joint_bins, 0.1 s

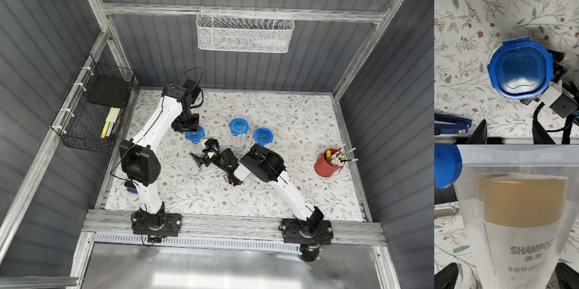R joints 52 146 66 78 -4 -1, 350 162 40, 57 82 -4, 82 -57 0, 95. L joints -20 104 104 -85 -2 -20, 330 190 211, 9 0 -100, 0 -100 0, 46. Camera -190 39 1001, 50 3 -86, 5 -100 -1

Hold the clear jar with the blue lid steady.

128 128 128 128 128 128 253 128 128 128 128 128 128 119
